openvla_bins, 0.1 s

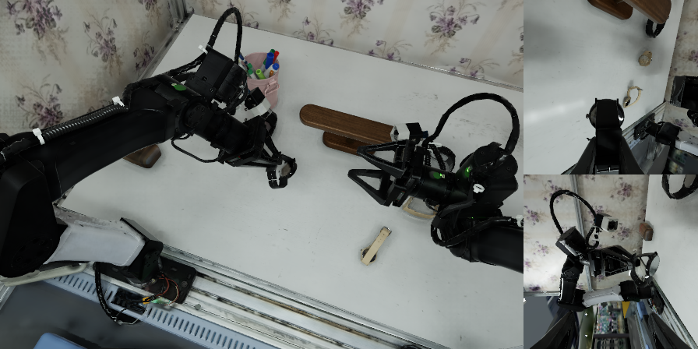R 168 -18 614, -94 -29 18, 0 53 85, 67. L 21 -26 671, 72 40 57, 68 -21 -71, 20. Camera 714, -1 -50 -87

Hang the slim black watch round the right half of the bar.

128 128 128 128 128 128 184 132 128 125 123 139 121 44
